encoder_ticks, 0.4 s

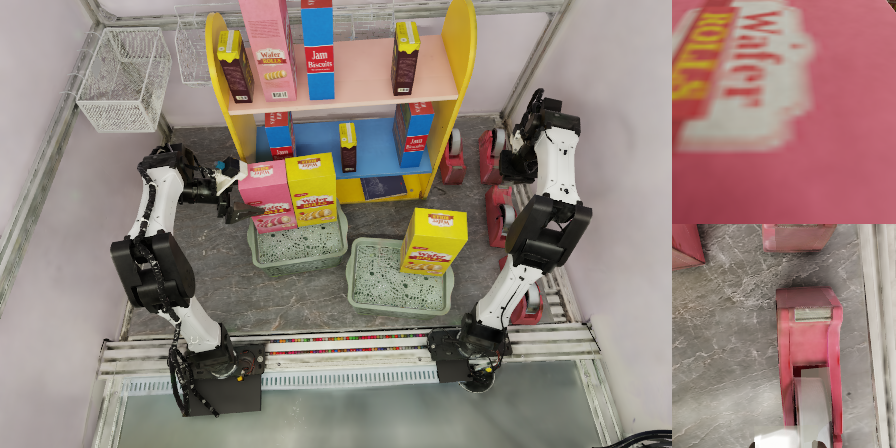R joints -22 111 107 -77 0 -10, 375 -453 169, 15 -5 -99, -22 -97 2, 22. L joints 7 102 88 -79 68 95, 335 189 239, 8 -92 -38, -100 -8 -2, 83. Camera -155 24 992, 47 -2 -88, -7 -100 -2
1803,3314,3261,1176,2047,1940,22,2123,3203,3044,1153,2816,3124,83

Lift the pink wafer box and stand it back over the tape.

1873,3179,3139,1222,2044,2019,17,2123,3203,3044,1153,2816,3124,84
